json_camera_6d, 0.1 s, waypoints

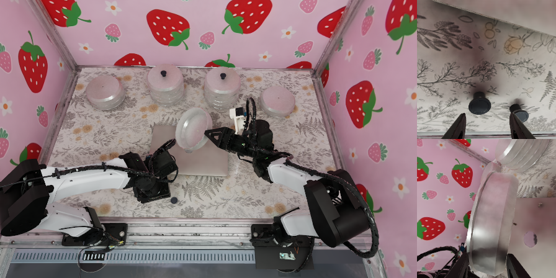R 8 -14 849, -86 -29 43, 38 20 90, 42. L -167 194 870, 11 48 87, 97 -23 1, 48. Camera 891, 2 -50 -87
{"right": {"position": [0.008, -0.014, 0.849], "rotation": [0.345, -0.937, 0.065, 0.384, 0.204, 0.900], "gripper": 0.042}, "left": {"position": [-0.167, 0.194, 0.870], "rotation": [-0.201, -0.847, 0.493, 0.974, -0.227, 0.007], "gripper": 0.048}}

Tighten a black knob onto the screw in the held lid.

{"right": {"position": [0.008, -0.014, 0.849], "rotation": [0.348, -0.935, 0.069, 0.380, 0.208, 0.901], "gripper": 0.027}, "left": {"position": [-0.177, 0.187, 0.868], "rotation": [-0.230, -0.858, 0.459, 0.970, -0.239, 0.040], "gripper": 0.048}}
